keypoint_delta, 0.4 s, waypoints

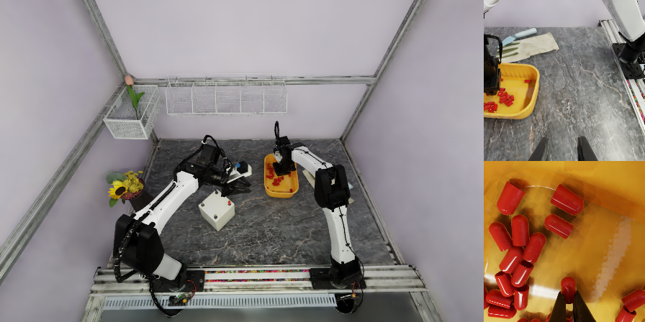R 201 860 610, -6 98 18, 96 1 28, 8. L 17 642 392, 87 49 -3, -3 -1 -100, 22. Camera 877, 0 78 63, 100 0 0

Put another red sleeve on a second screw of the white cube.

R499471500505500500497500497 L500500501498500494499500503
